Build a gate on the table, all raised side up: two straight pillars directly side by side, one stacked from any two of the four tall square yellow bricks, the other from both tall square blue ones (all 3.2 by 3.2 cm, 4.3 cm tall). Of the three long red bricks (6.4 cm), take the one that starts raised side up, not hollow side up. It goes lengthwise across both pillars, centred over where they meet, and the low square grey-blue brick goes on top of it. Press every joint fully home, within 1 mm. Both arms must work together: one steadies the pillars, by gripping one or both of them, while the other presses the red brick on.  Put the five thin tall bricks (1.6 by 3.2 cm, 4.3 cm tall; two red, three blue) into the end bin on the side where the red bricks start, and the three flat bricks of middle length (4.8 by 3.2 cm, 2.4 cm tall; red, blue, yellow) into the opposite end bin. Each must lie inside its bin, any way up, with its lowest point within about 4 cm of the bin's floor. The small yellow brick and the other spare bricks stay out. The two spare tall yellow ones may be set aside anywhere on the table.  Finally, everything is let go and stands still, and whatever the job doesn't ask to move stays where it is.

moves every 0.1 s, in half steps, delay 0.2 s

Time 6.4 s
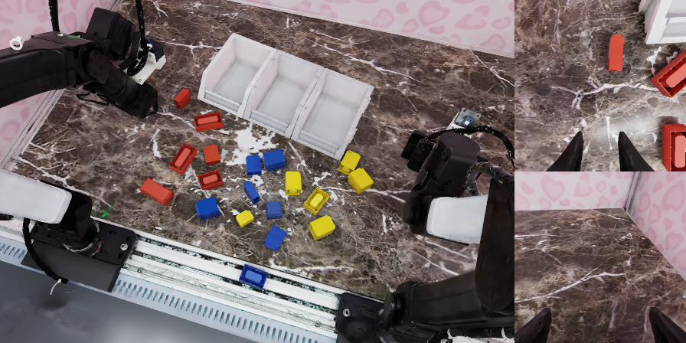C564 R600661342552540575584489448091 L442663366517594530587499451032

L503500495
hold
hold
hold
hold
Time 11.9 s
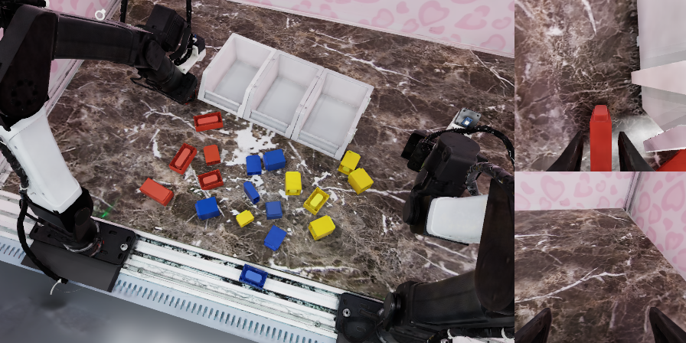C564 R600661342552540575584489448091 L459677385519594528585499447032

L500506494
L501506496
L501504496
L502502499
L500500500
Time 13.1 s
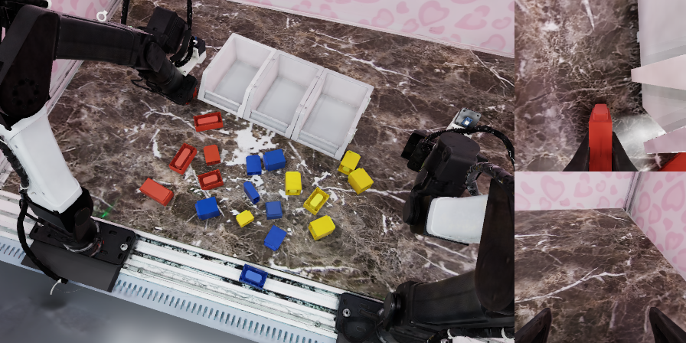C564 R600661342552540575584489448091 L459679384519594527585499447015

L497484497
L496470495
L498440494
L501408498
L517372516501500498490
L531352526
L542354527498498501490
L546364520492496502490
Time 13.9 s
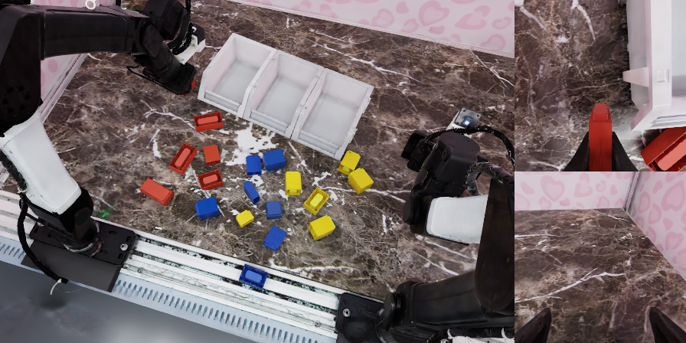C564 R600661342552540575584489448091 L461667386519594527584499447015

L556388519487494506490
L560416517482492510490
L562460511479490513490
L560490505479490513490
L548506498481490512490
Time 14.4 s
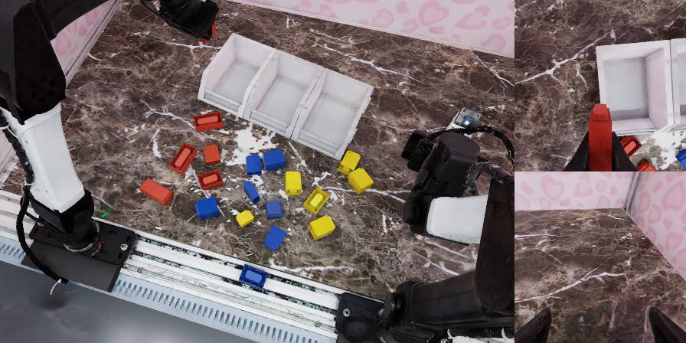C564 R600661342552540575584489448091 L476640397521593530585498447015

L541530498485490511490
L539544499490490509490
L540554500492492507490
L539564503495494506490
L533570507499494502490
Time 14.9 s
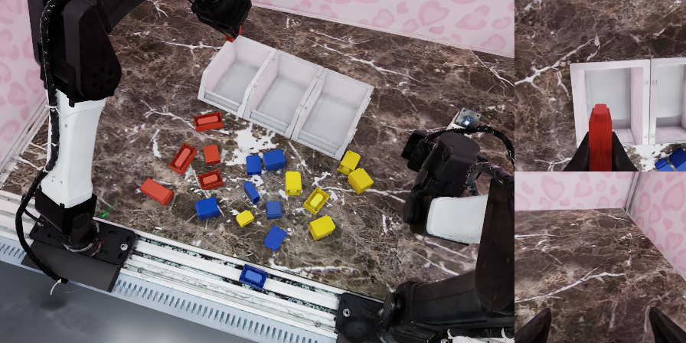C564 R600661342552540575584489448091 L489645399515596522587498450015

L526566509502494501490
L521572513502494501490
L517574516
L510556514
L506550513
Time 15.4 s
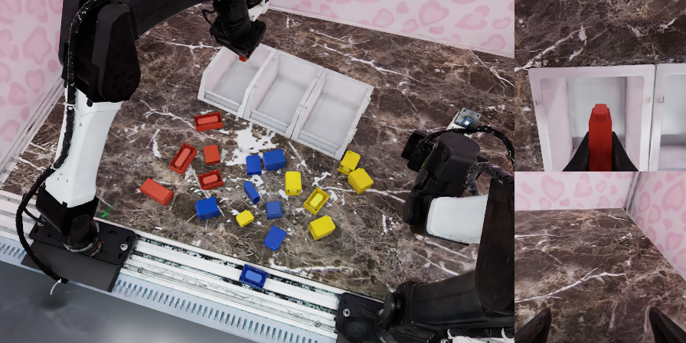C564 R600661342552540575584489448091 L495660398513597519588498452015

L506542513
L504542513
L503534510
L500530508
L500526506
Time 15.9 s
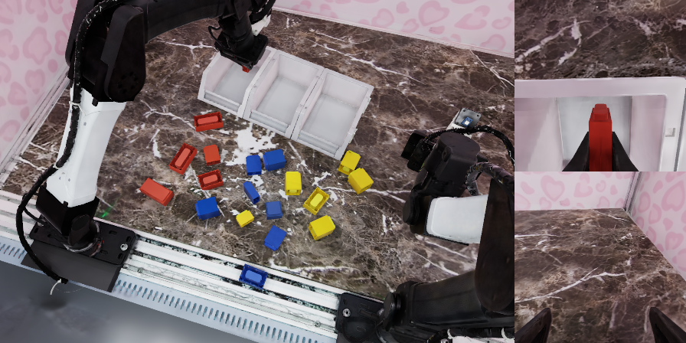C564 R600661342552540575584489448091 L496668399513597520588498453015

L500526506
L497526505
L497528505
L497528503
L497526505
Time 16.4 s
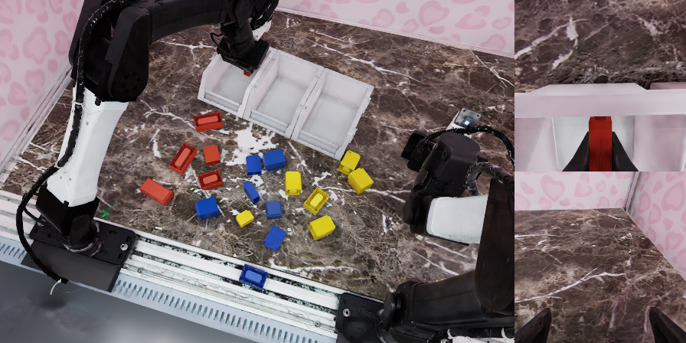C564 R600661342552540575584489448091 L497672400513597521588498453015

L497520503
L497516503
L494510502
L494510502
L494510500
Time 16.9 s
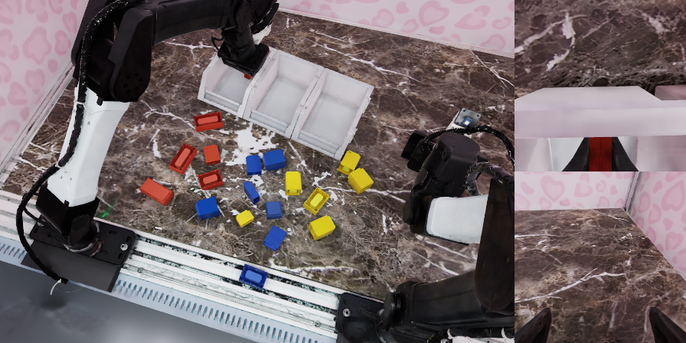C564 R600661342552540575584489448091 L497675400513597521588498453015

L494510500
L494508500
L496506501
hold
hold
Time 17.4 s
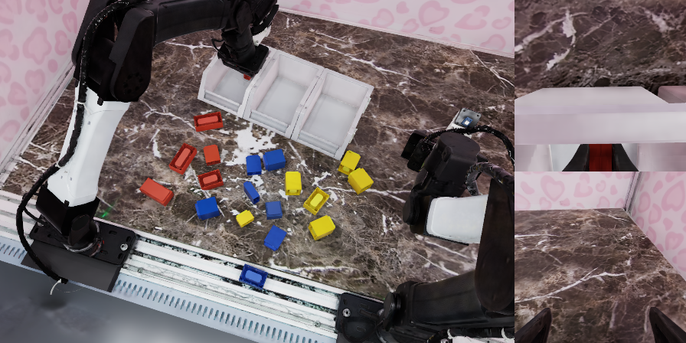C564 R600661342552540575584489448091 L497676400513597521588499453015

hold
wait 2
L500498500500500500514
L500498500500500500509
L500498500500500500507
hold
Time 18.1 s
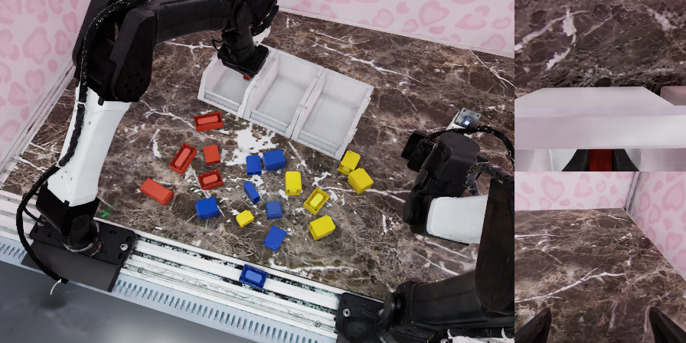C564 R600661342552540575584489448091 L496676400512597521588499453021

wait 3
L498484501
L500468500
L500442500
L501418502
L500406500
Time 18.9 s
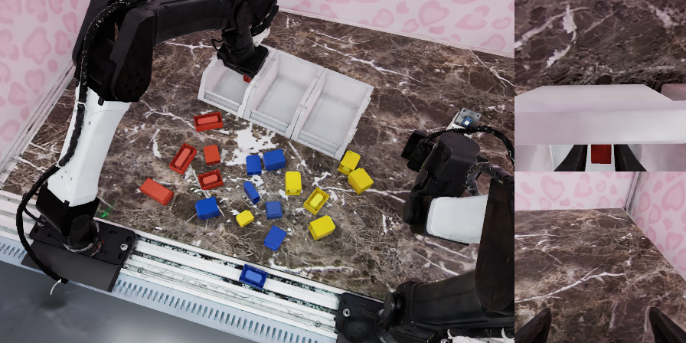C564 R600661342552540575584489448091 L496675400511597520588499453024

L497402490499498498500
L495406462496488499500
L497410434493480498500
L497424409491472497500
L502430395492468494500
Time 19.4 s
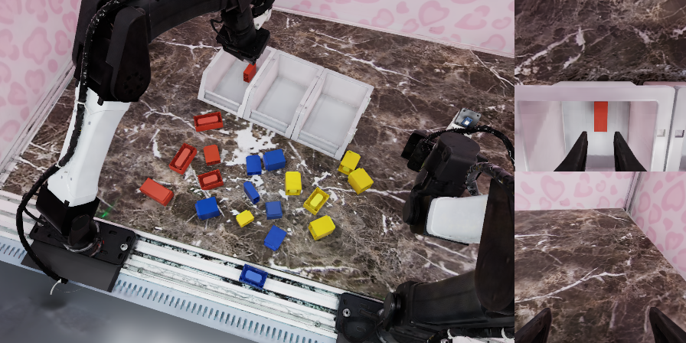C564 R600661342552540575584489448091 L496664399510598519590499457024

L500440396492464494500
L498454402493462496500
L499462406494460495500
L496468405495460497500
L496470403495458497500
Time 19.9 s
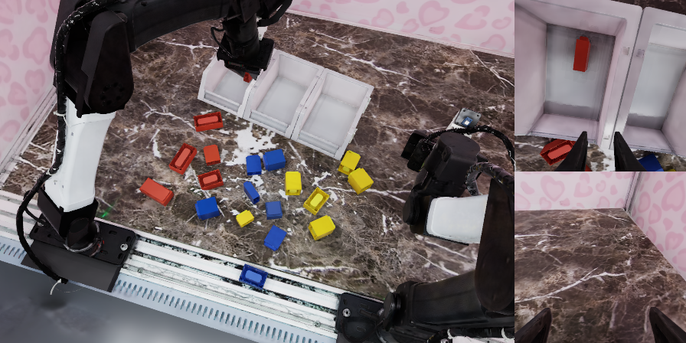C564 R600661342552540575584489448091 L497657381508599514596497473024

L497470407497458497500
L494474406498456499500
L492478406500456500500
L492484406500458500500
L492486406500458500500
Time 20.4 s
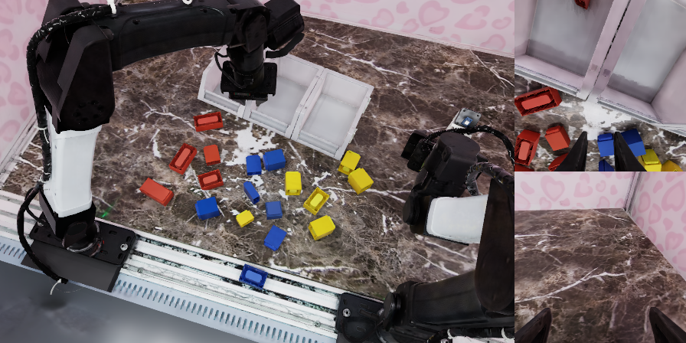C564 R600661342552540575584489448091 L498657362503599512600497495024

L492484438501466498500
L492486440504466499500
L490490434504464499500
L492496417504462501500
L494492431504470499500
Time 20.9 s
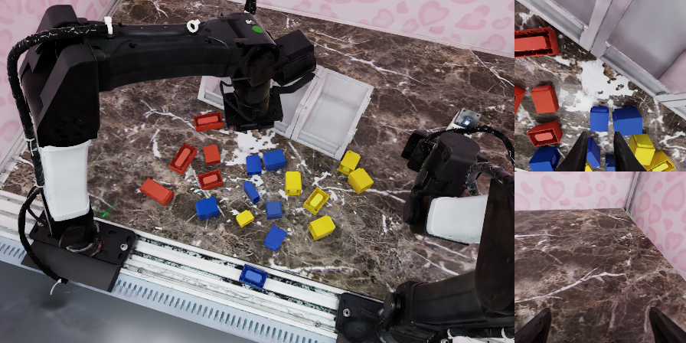C564 R600661342552540575584489448091 L499659347499599511599499516024

L493494435504468499500
L490498438506466498500
L489502435506466500500
L491500436504472501500
L492502452504474499500
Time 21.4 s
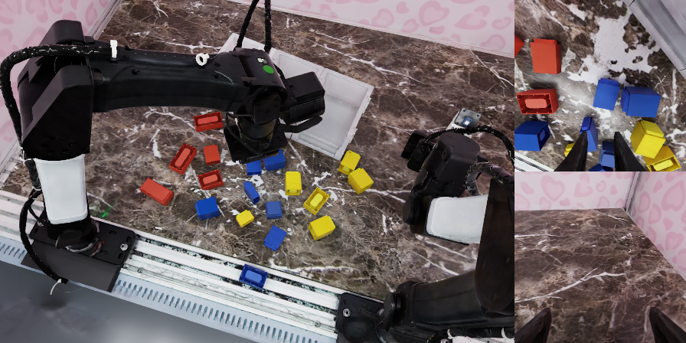C564 R600661342552540575584489448091 L499662333495599512595501532024

L488506468504478499500
L486510475504482501500
L487508479504486501500
L490504482504490501500
L489504485502492501500
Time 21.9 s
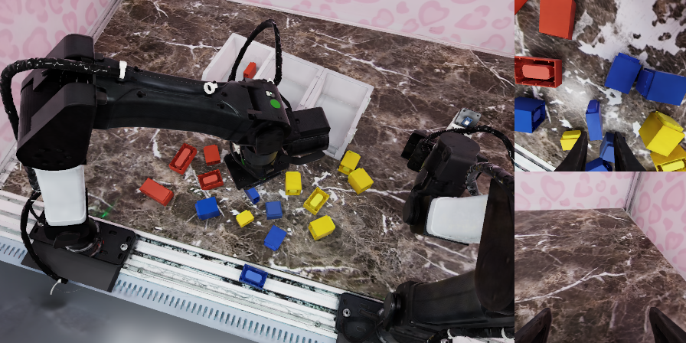C564 R600661342552540575584489448091 L499666324493599513590500544024

L487504485502492501500
L487506483501494504500
L486508481501494504500
L487504485
L484502490
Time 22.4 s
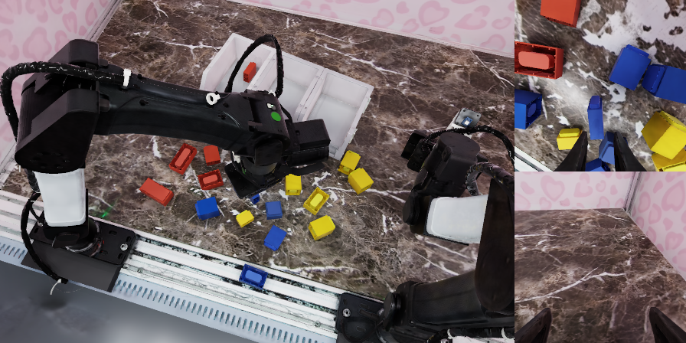C564 R600661342552540575584489448091 L499668322494599514587498549024

L484500494
L484498496
L484498494500502506500
L484498494500502506500
L484498496500502506500
